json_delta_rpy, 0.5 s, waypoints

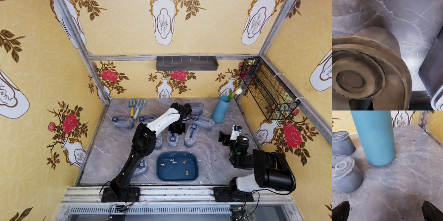R 337 -351 80, 93 -7 -36, -12 -98 -12, 92. L 335 -9 86, -2 2 -100, -13 -99 -2, 23. Camera -135 48 886, 64 1 -76, 0 -100 -1

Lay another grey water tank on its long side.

{"right": {"position": {"x": 0.1, "y": 0.0, "z": 0.1}}, "left": {"position": {"x": -21.8, "y": 93.8, "z": 112.8}, "rotation": {"roll": -25.2, "pitch": 10.3, "yaw": 5.2}, "grip": 0.00}}
